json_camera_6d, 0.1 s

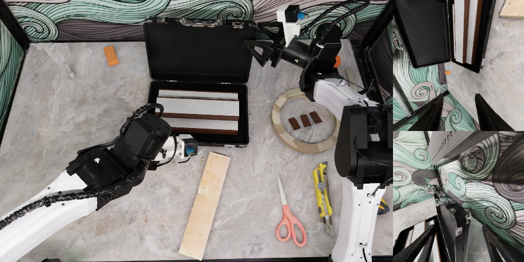R 155 -254 840, -85 -46 25, 52 -69 49, 79. L -110 2 724, 4 -37 93, -4 93 37, 53. Camera 840, 0 -45 -89
{"right": {"position": [0.155, -0.254, 0.840], "rotation": [0.055, -0.550, -0.834, 0.525, -0.694, 0.493], "gripper": 0.079}, "left": {"position": [-0.110, 0.002, 0.724], "rotation": [0.999, 0.050, -0.021, -0.039, 0.929, 0.368], "gripper": 0.053}}

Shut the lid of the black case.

{"right": {"position": [0.141, -0.264, 0.852], "rotation": [0.058, -0.577, -0.815, 0.541, -0.668, 0.511], "gripper": 0.080}, "left": {"position": [-0.110, 0.002, 0.724], "rotation": [0.999, 0.049, -0.020, -0.038, 0.929, 0.369], "gripper": 0.054}}
